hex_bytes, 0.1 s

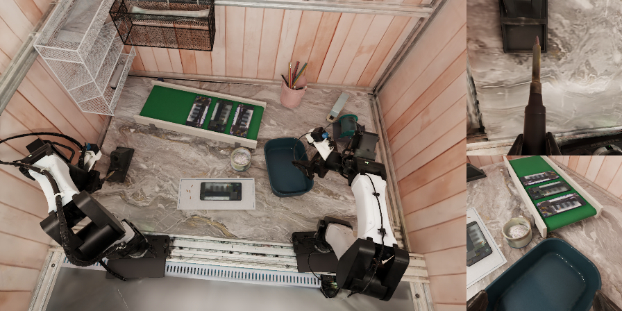R 227 756 404, -68 51 53, 62 2 78, 92. L -441 815 313, 8 99 14, 99 -6 -13, 19. Camera 942, 0 89 46, 100 0 0

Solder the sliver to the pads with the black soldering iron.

800800800800800800002820803813800800800FFF
